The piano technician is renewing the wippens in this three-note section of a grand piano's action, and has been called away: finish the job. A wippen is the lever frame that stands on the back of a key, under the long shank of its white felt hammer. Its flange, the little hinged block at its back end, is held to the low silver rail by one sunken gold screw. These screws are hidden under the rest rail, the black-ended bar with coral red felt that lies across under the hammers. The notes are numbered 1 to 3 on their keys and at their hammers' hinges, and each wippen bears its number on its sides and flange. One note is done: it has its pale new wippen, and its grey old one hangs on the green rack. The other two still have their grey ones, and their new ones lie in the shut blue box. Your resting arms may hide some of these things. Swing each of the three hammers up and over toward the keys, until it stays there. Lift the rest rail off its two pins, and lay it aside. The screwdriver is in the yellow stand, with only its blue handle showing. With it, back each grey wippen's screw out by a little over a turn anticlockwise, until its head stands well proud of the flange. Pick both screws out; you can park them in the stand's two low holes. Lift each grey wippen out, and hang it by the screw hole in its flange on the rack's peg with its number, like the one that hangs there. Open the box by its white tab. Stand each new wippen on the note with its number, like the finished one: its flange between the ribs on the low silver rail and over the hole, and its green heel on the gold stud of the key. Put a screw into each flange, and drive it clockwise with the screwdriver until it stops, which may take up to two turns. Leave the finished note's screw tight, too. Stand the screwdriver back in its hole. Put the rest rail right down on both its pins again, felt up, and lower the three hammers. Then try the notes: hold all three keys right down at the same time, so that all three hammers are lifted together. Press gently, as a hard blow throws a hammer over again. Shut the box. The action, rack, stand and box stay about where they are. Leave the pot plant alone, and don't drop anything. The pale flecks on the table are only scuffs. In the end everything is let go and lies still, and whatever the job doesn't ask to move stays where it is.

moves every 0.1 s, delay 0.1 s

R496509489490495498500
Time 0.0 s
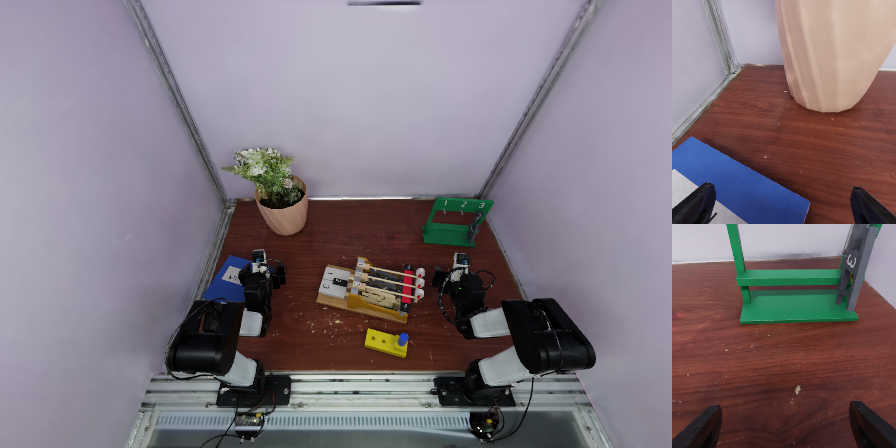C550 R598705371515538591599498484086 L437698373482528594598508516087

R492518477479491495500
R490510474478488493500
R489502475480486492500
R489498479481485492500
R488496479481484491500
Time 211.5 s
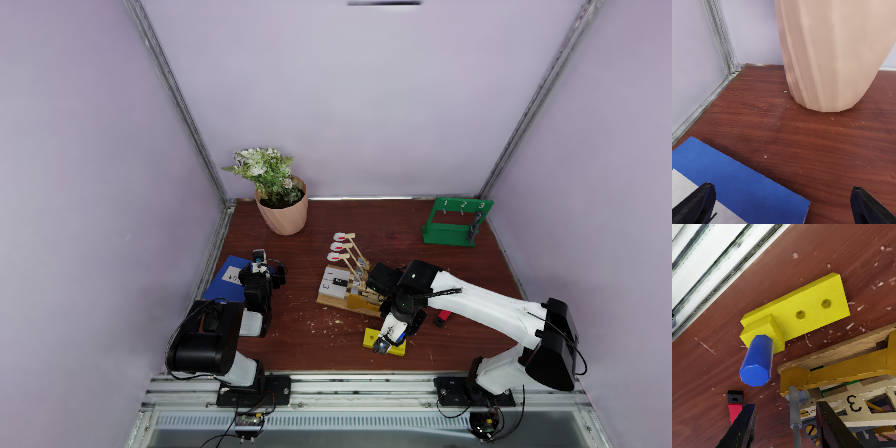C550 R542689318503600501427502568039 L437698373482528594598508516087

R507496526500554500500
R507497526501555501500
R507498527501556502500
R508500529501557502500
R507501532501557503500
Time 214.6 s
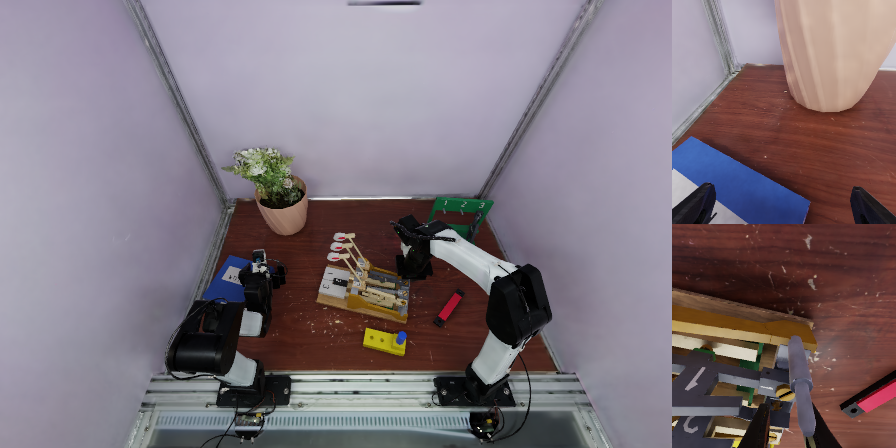C550 R557699356498600503600502494020 L437698373482528594598508516087

R500508501497517499500
R500505500498509499500
R500501501499504500500
R500498501
R500497501
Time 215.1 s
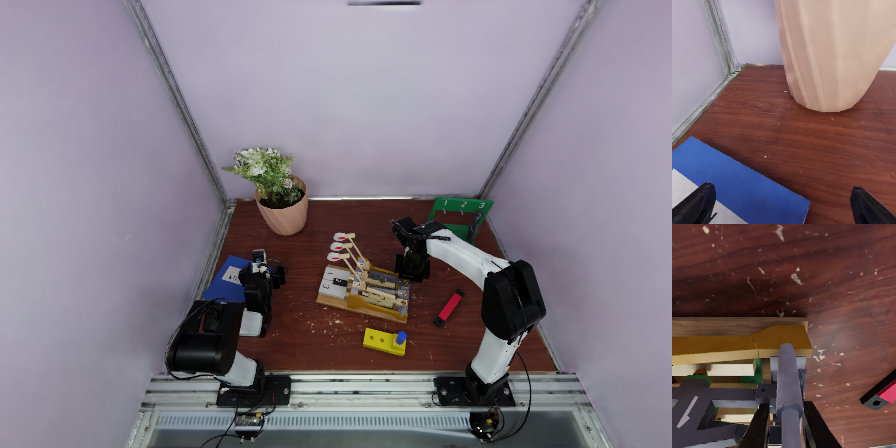C550 R557702356499600500597501476020 L437698373482528594598508516087

R499497501
R499497501
R499497501
R499497501
R499497501
R499497501
R500498500
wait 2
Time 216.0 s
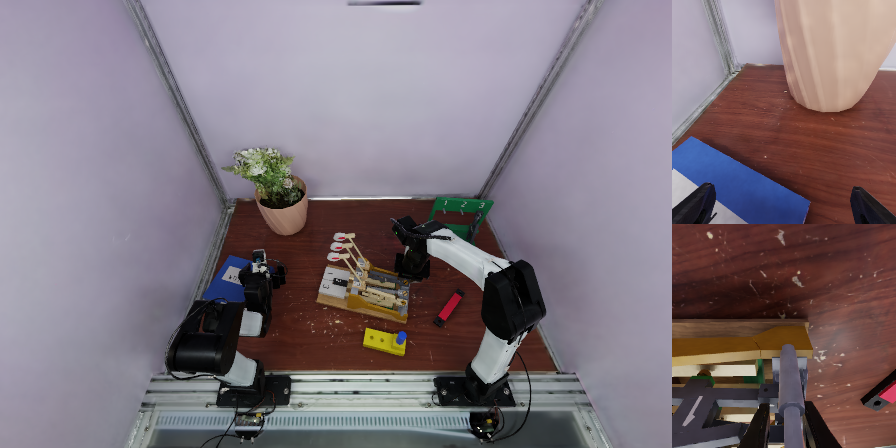C550 R557701357498600501597502475020 L437698373482528594598508516087

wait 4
R499500499
R498500497
R498500497
R498501496500499499500
R499502496
R499503497
R499505497499499499500
R499506497
R499508497498499498500
R499509497497500498500
R499509497497499498500
R499508498
R499506498
R499504498
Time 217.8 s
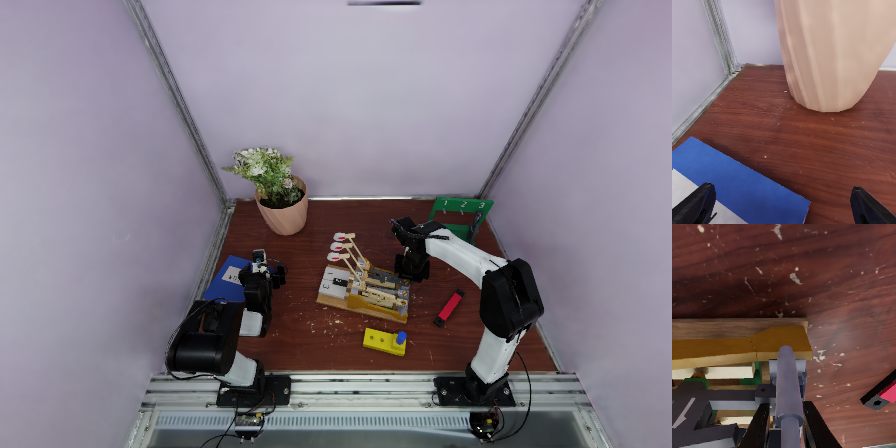C550 R557703356499600499597501475020 L437698373482528594598508516087

R499504498
R499504498
R499504498
R499503499
R499502499
hold
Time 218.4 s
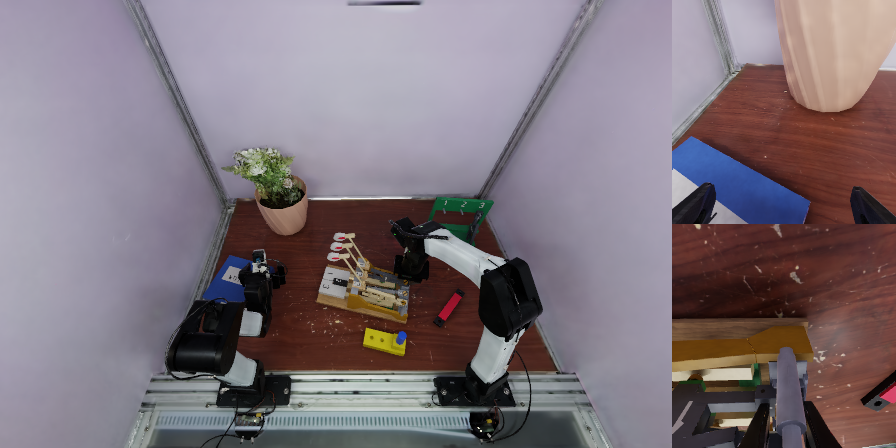C550 R557703356500600498597500476020 L437698373482528594598508516087

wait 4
R499500499
hold
R499500499500500501492
R500500499500500501492
R499500500500500501489
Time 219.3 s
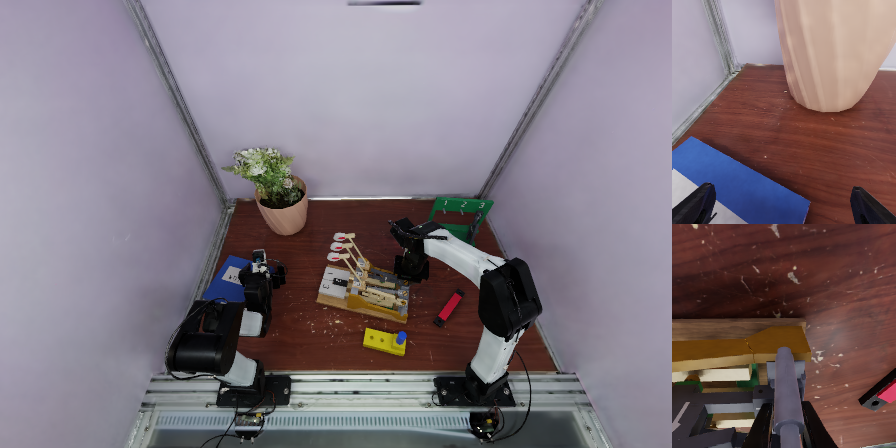C550 R557703356501600498597498476016 L437698373482528594598508516087

R498500500500500501490
R498500500500501501490
R498500500500501501495
R498500500500500501495
R499500500500500501495
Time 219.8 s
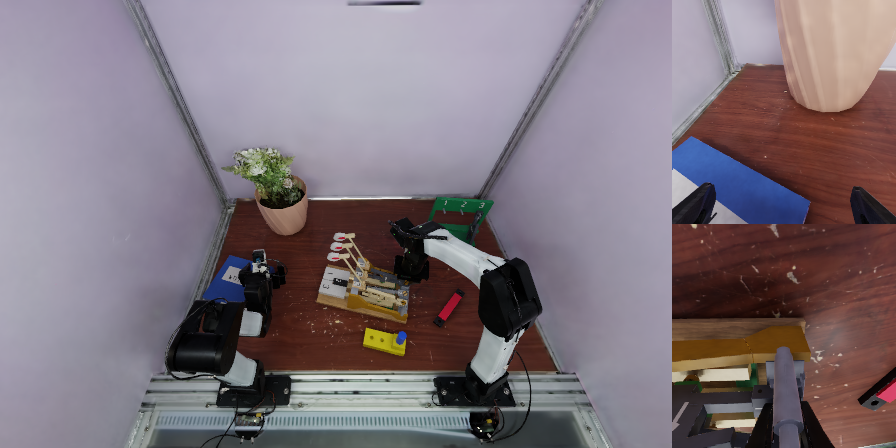C550 R557703356501600498597498476014 L437698373482528594598508516087

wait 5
R500498500501500501490
R500497500
R500496500502500501490
R500494499
R501493499502500501490
R501491499503500502490
R501489499504500502490
R501488499504500502490
